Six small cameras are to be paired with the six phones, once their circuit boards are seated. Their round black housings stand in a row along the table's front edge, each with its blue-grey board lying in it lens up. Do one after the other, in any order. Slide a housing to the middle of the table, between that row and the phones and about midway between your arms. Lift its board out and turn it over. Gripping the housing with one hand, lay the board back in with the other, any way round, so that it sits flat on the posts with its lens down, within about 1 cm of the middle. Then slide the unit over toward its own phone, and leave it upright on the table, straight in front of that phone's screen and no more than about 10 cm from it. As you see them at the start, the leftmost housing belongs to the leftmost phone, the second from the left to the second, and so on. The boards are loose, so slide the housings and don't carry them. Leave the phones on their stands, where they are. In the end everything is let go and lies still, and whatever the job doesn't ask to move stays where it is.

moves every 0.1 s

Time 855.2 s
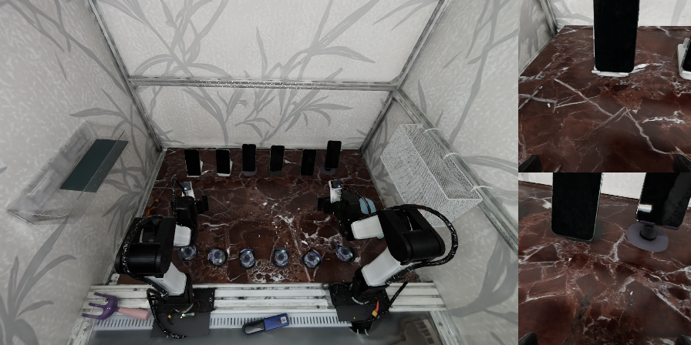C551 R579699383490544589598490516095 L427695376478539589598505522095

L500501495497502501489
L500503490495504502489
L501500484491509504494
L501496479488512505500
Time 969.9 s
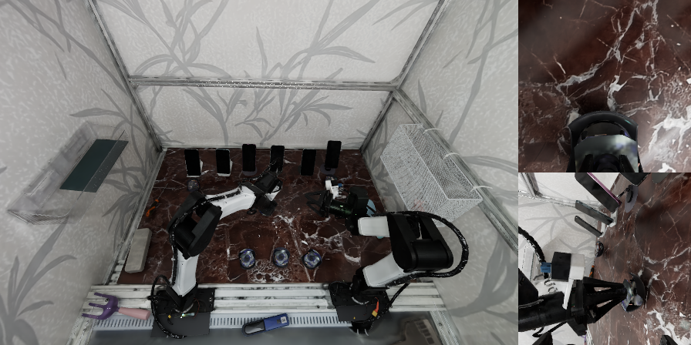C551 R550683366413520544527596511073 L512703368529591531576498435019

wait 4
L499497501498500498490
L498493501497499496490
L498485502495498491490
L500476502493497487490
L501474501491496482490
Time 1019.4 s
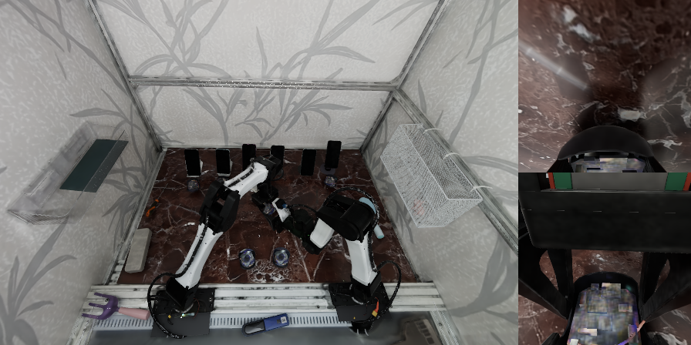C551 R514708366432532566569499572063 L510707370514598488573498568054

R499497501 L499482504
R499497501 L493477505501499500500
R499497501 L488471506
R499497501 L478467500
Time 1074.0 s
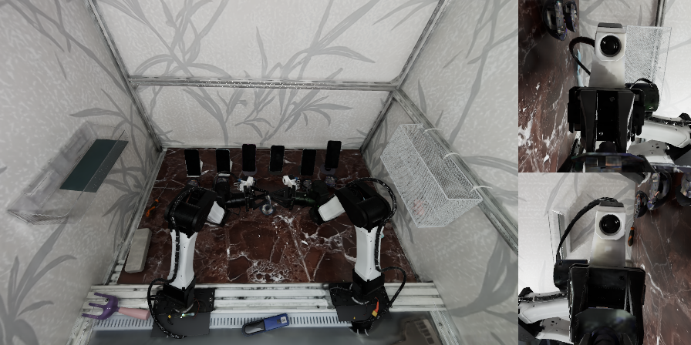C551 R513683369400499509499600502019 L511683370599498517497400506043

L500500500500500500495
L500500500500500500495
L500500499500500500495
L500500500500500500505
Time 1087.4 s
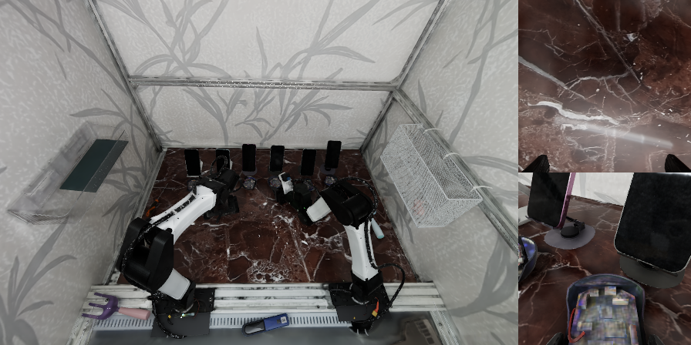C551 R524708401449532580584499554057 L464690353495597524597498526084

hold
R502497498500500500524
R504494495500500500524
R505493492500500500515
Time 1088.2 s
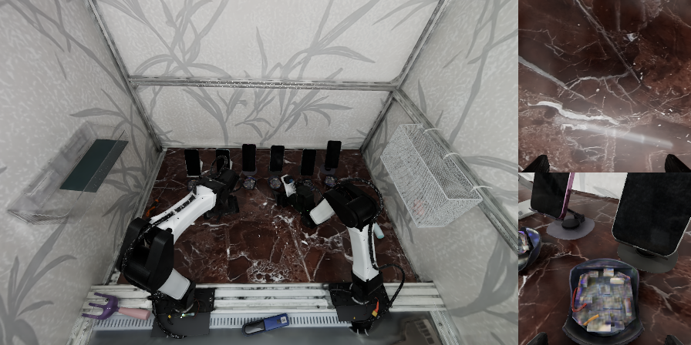C551 R527707396450534580584499554080 L464690353495597524597498526084

R521462466502497502500
R529462464
R532462464501498500500
R524472474
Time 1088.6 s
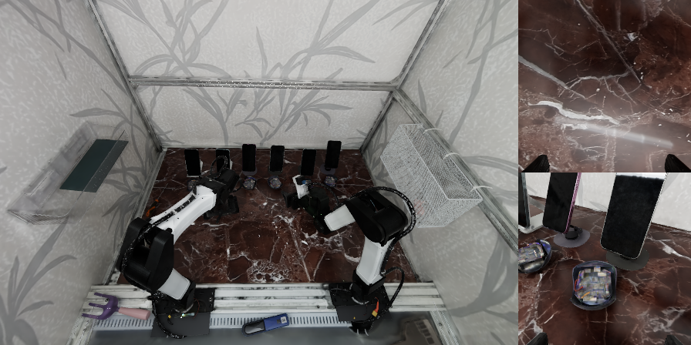C551 R537694387451531581585499552080 L464690353495597524597498526084

R515482483500499499500
R505496489499498498500
R501505488497498498500
R501504489498498498500
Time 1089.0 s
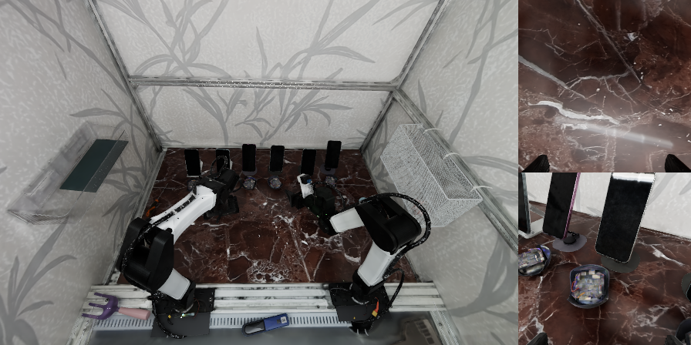C551 R540691386451531582586499552080 L464690353495597524597498526084

R500501490499498499500
R500499491
R500499491
R499498493
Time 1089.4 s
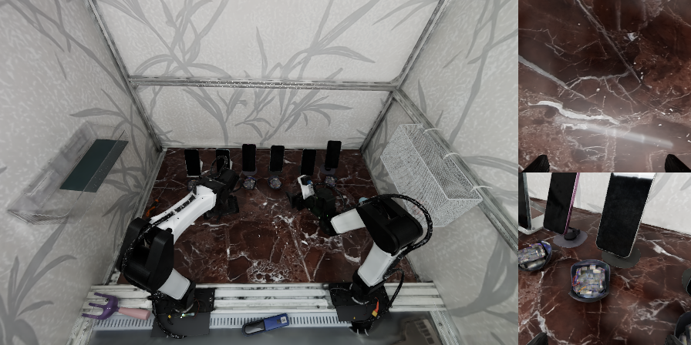C551 R540692385451532581585499552080 L464690353495597524597498526084

R498498496
R498499498
hold
hold
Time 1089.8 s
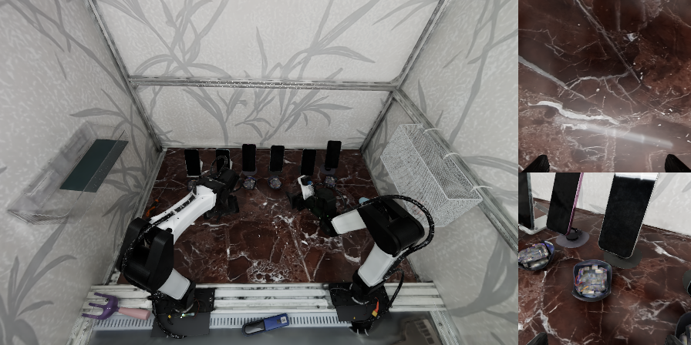C551 R540691384450532581585499553080 L464690353495597524597498526084

hold
hold
hold
hold
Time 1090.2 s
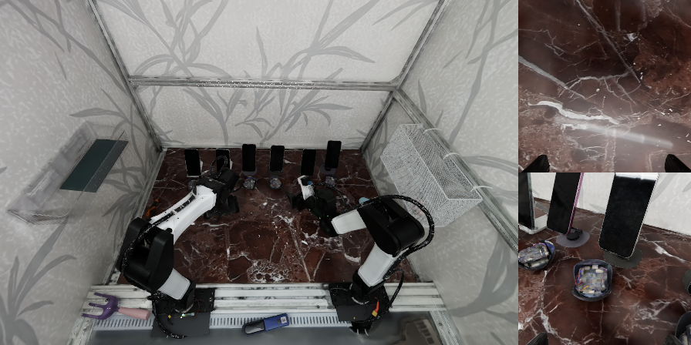C551 R540692384450532581585499553080 L464690353495597524597498526084

hold
hold
hold
hold
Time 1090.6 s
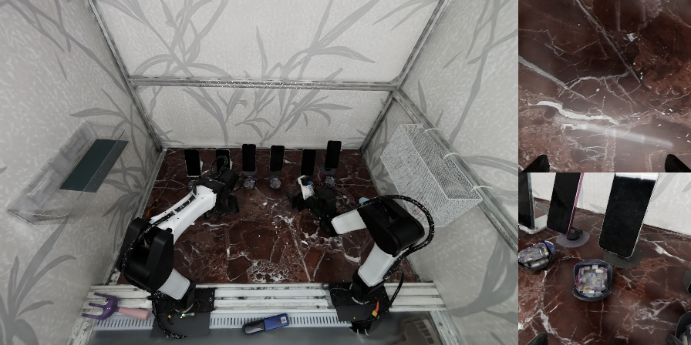C551 R540692384450532581585499553080 L464690353495597524597498526084

hold
hold
hold
hold
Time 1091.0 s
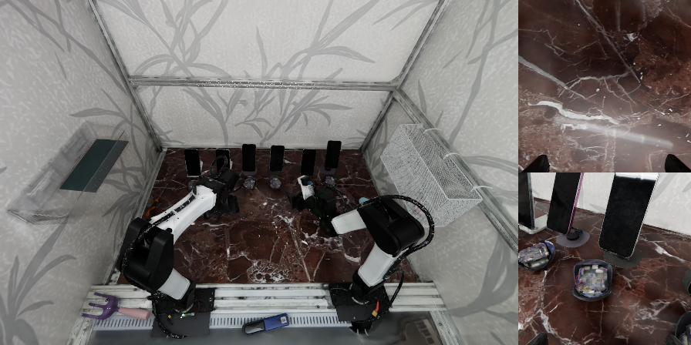C551 R540692384450532581585499553080 L464690353495597524597498526084

done
